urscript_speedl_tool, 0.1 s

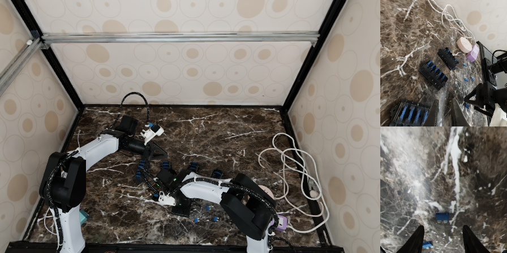R -36 900 291, -2 100 1, 19 0 98, 50. L -113 791 475, 90 44 -7, 22 -57 -79, 15. Camera 929, -1 79 62, 100 1 0

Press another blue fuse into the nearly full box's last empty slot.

speedl(in_tool([-0.010, -0.006, 0.024, 0.02, -0.07, 0.00]), a=5) # right
rq_move(149) # right
speedl(in_tool([0.000, 0.000, 0.000, 0.00, 0.00, 0.00]), a=5) # left
rq_move(211) # left
